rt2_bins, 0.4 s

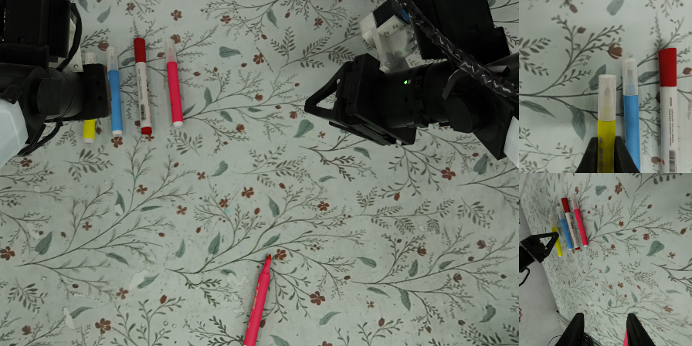R 374 -126 147, 27 61 -74, -25 -70 -67, 35. L 493 170 40, 38 -8 -92, -11 -99 5, 14. Camera 154 -6 750, 26 -5 -97, -17 -99 0

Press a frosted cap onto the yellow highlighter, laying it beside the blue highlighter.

0 133 121 127 122 129 133 156 130 130 118 130 128 129 255
